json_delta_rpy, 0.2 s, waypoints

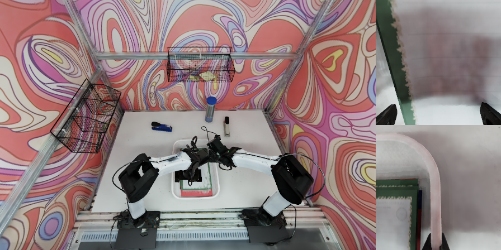R 315 -91 60, 52 10 -85, 2 -99 -10, 8. L 182 65 38, -1 6 -100, 2 -100 -6, 91. Camera -123 64 882, 64 0 -77, -1 -100 0

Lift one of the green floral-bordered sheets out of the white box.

{"right": {"position": {"x": -4.5, "y": -4.1, "z": -4.8}, "rotation": {"roll": -1.0, "pitch": 1.2, "yaw": 0.1}, "grip": 0.00}, "left": {"position": {"x": -0.8, "y": 1.8, "z": -5.2}, "rotation": {"roll": 2.2, "pitch": -0.2, "yaw": -0.1}, "grip": 0.94}}
